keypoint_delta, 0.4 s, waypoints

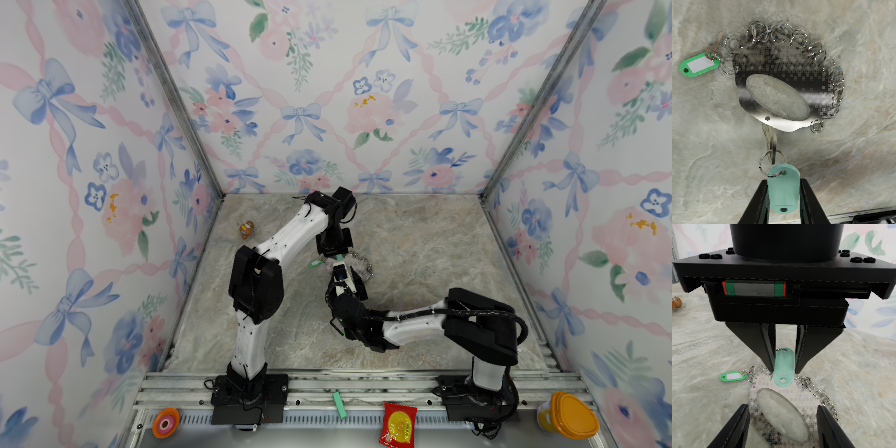R 21 739 406, -15 18 97, 96 -20 19, 47. L 9 740 469, 18 98 4, 97 -19 15, 19. Camera 886, 0 78 63, 100 0 0

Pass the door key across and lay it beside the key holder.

R493506535511504502502501499 L500496500485502496522496501
